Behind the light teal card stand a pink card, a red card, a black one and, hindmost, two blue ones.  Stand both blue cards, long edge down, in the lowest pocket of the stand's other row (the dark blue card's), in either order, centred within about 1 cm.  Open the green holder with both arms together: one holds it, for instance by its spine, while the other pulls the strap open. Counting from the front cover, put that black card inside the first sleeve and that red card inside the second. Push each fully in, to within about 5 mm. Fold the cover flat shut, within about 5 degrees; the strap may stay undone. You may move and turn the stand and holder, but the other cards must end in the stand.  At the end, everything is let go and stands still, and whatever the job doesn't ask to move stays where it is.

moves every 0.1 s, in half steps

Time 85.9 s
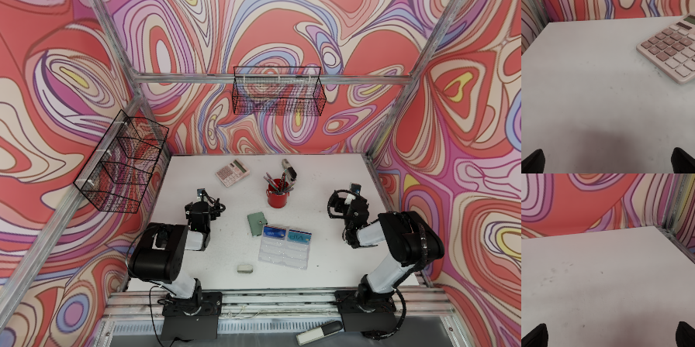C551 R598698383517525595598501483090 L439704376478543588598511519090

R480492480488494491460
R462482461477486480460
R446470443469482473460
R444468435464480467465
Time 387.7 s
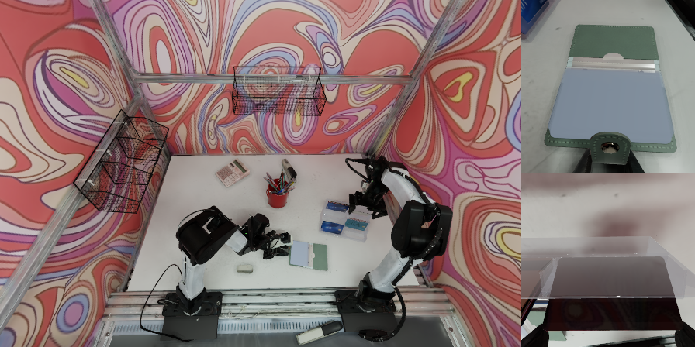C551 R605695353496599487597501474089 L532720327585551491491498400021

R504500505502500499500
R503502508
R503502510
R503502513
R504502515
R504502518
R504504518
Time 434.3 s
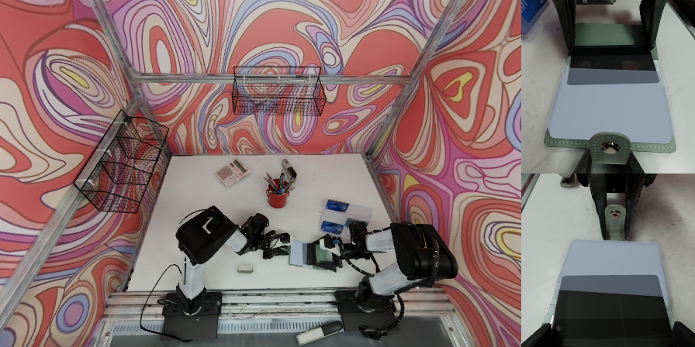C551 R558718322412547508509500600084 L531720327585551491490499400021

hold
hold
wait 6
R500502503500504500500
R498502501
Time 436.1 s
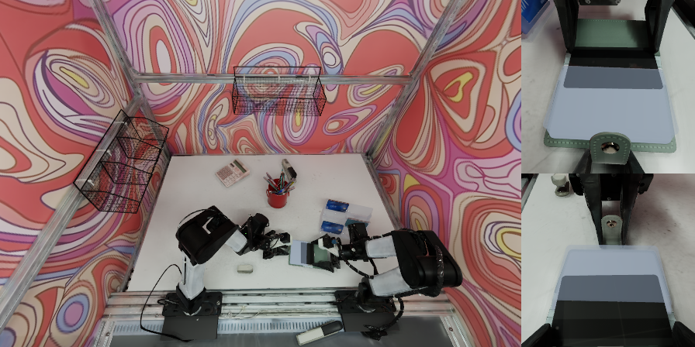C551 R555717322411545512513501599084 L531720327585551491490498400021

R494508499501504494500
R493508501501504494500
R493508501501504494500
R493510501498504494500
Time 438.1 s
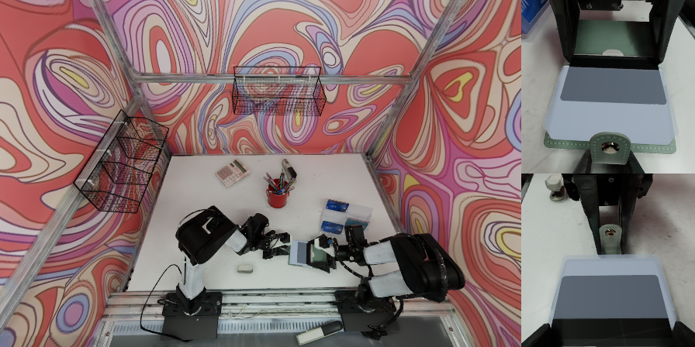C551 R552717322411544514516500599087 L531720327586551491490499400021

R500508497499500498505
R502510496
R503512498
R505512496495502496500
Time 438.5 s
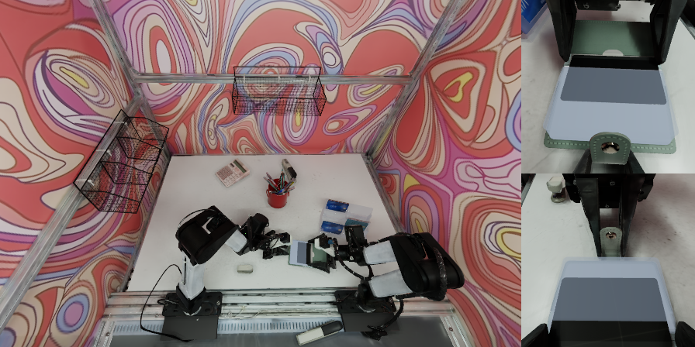C551 R552717323411543514515499599089 L531720327586551491490499400021

R505510496
R503506498
R502506499
R502506499
R509488498
R514472499
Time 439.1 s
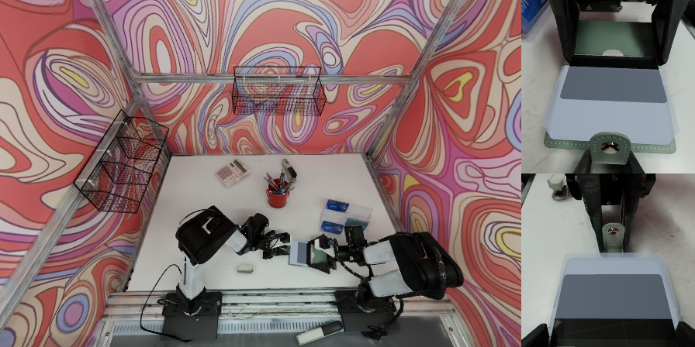C551 R552717322411544514516500599089 L531720327586551491490499400021

R514468499495512491500 L503498500497498500530
R510472497489520486500 L503498500497498500530
R506486495481532479500 L502498503500498500519
R505502491472540474500 L502500506
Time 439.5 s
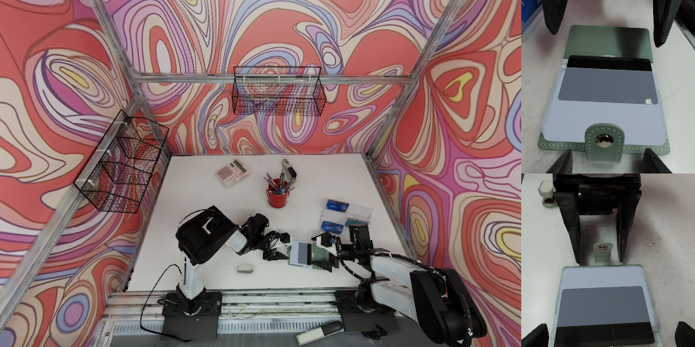C551 R553711322415549522523496597089 L531720326586550489490496401049

R508512491468548472500 L487496510
R514514499467556470500 L473490514502496503500
R518514504465560469500 L461486515504496505500
R521514507467564467500 L451484515505496506500
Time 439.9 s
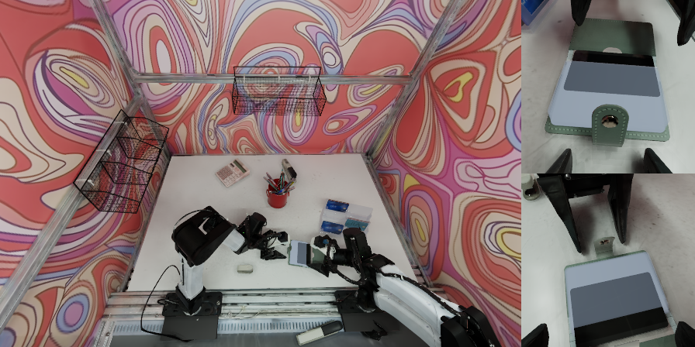C551 R552711320426560529537501593089 L529720327585552491492495400050

R522508516473566468500 L454480513505500504500
R521492527481566469500 L457476510507502502500
R520484532487568470500 L473476508509504498500
R517480535491568472500 L491476505511506494500
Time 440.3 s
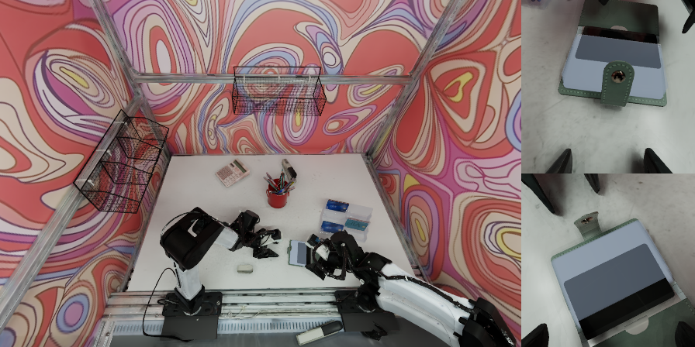C551 R553714318445577533557505582089 L521720328582557492496492400050

R516482533489566476500 L504476505511508491500
R515482532487566480500 L506474505510506490500
R511480530483566485500 L508474504510506490500
R502474526484562492500 L508474504510506490500
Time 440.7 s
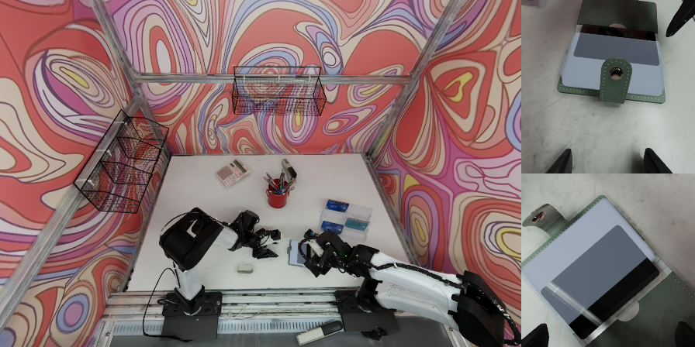C551 R554715318467588534576503565089 L520720328581558492495493400050

R500478523481560495500 L508474504510506490500
R499482518479558496500 L509476505510506490500
R497484515478556494500 L512476509510504490500
R493484513478554494500 L513476507507504489500
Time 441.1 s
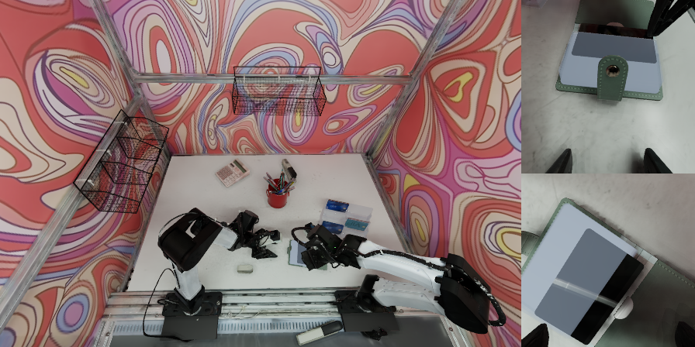C551 R554714320482595527592506539089 L520720328581558492494494400050

R491486512478554494500 L513478507507504489500
R493488511477552493500 L512480509507502492500
R493490508475552494500 L509486508505502494500
R494490505474552492500 L506490508
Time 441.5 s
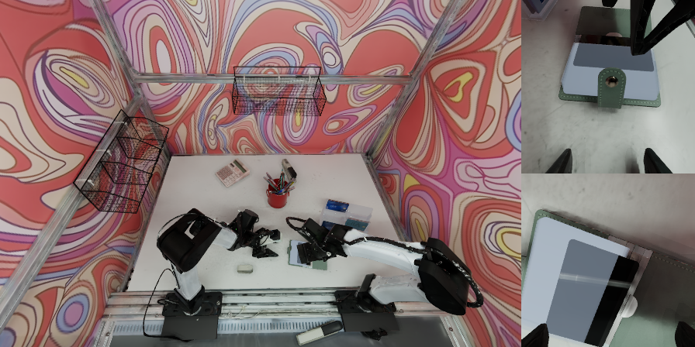C551 R552714321492598516598505517089 L521718328583555492493496400050

R494490505474552492500 L505494506
R494492505474552492500 L504496505
R492492503475548494500 L502498503
R491494502477542493500
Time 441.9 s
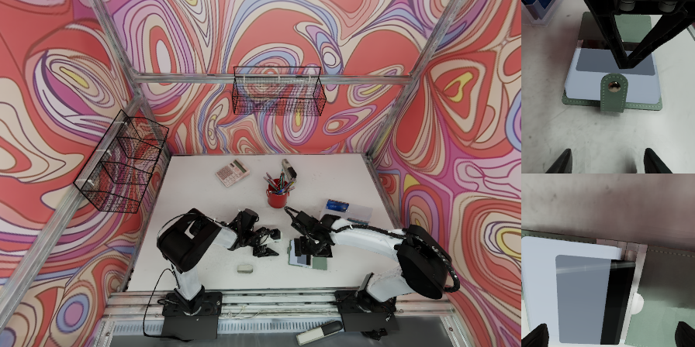C551 R551715322498600503600502493089 L521717329584554492492497400050

R484494502485530494500
R478494504492520496500
R476494506499512498500
R479494506502508499500
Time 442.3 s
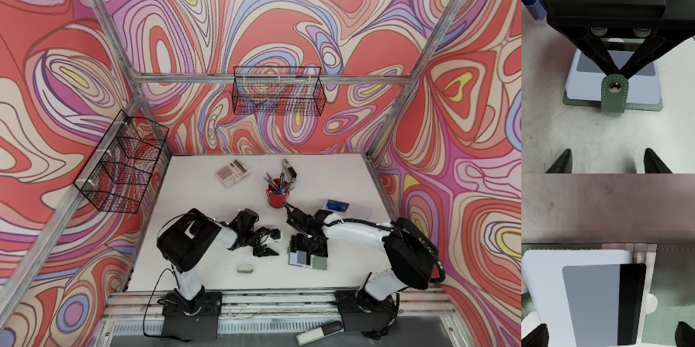C551 R548715323499600498599500484089 L521717329584554492492497400050

R478494504
R476492508
R475492510
R477492510
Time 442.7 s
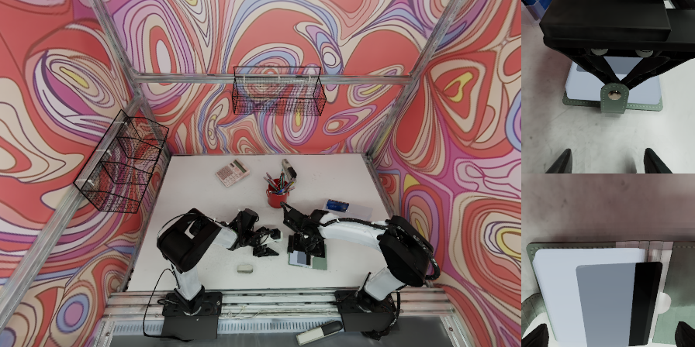C551 R546716323500600497599500483089 L521717329584554492492497400050

R483492508
R488492507
R489490509
R491490507
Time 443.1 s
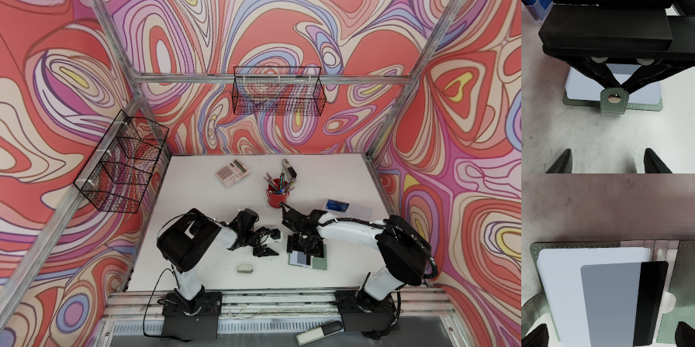C551 R545716322500600497598499483089 L521717329584554492492497400050

R491490507
R491492507
R493492508
R499496506
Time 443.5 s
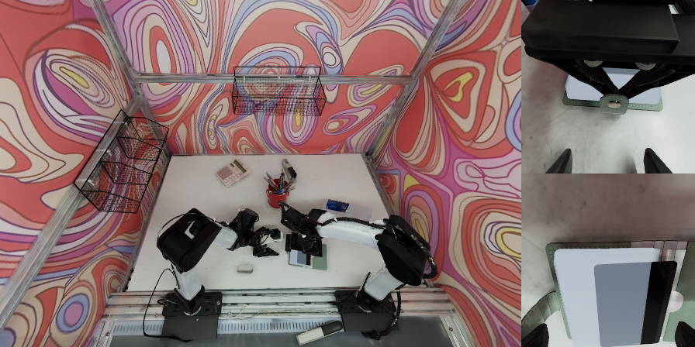C551 R543715323499600498598501482089 L521717329584554492492497400050

R504498502
R506500501
R504500499
hold
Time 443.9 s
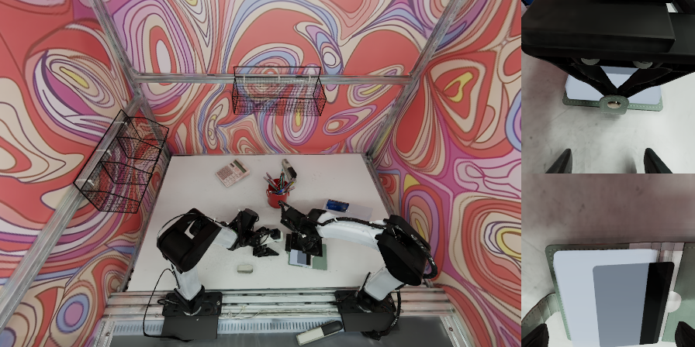C551 R543715324499600499598500482089 L521717329584554492492497400050

hold
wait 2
R503500500500500510500
R506502501502500519500
R507502499502498526500
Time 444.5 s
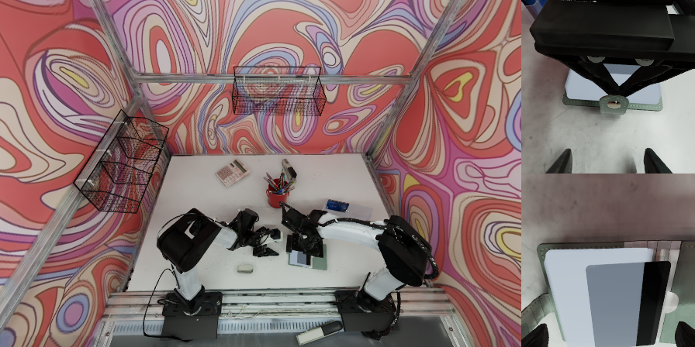C551 R545716323499600498598501481089 L521717329584554492492497400050

R506496501506498534500
R496492505508496539500
R494494505509496541500
R489502506507494532500
